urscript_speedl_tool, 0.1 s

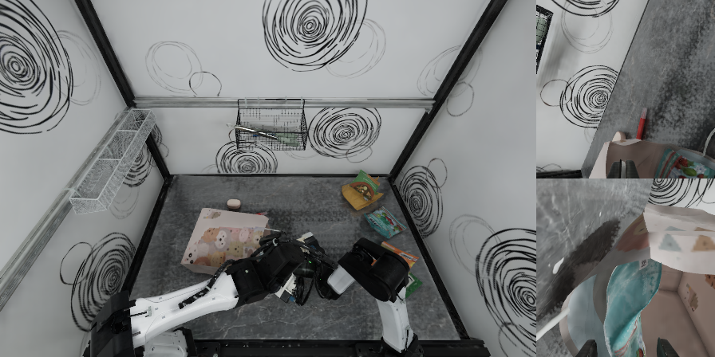R 14 833 344, -94 22 25, -27 -95 -17, 40. L 44 639 349, 21 43 88, 39 79 -47, 4. Camera 892, 0 74 67, 100 -1 0

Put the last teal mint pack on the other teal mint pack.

speedl(in_tool([0.000, 0.000, 0.000, 0.00, 0.00, 0.00]), a=5) # right
rq_move(163) # right
speedl(in_tool([-0.005, -0.002, -0.001, 0.00, 0.00, 0.00]), a=5) # left
rq_move(255) # left
